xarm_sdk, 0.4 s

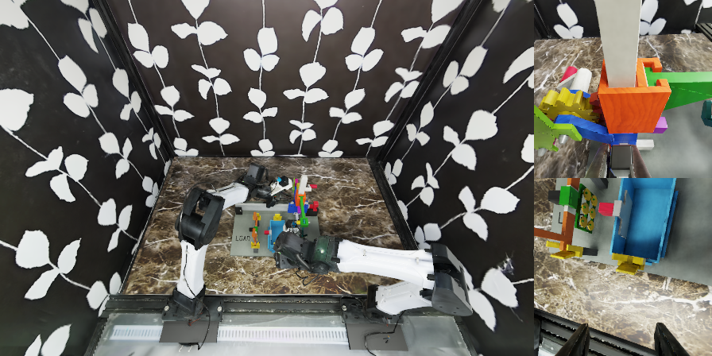R 142 -3 130, 33 34 -88, 16 -94 -30, 51. L 383 -33 130, 0 -92 -40, -100 0 -1, 14. Camera -124 59 883, 63 0 -77, 1 -100 1
right.set_servo_cartesian([142.5, -2.8, 129.9, -161.2, -21.4, 2.4])
right.set_gripper_position(471)
left.set_servo_cartesian([383.1, -32.8, 130.3, -178.1, -66.4, -91.9])
left.set_gripper_position(129)

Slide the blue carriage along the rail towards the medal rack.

right.set_servo_cartesian([168.6, -2.3, 132.8, -159.3, -24.4, 7.7])
right.set_gripper_position(474)
left.set_servo_cartesian([380.9, 5.7, 129.9, -179.3, -66.2, -90.9])
left.set_gripper_position(109)
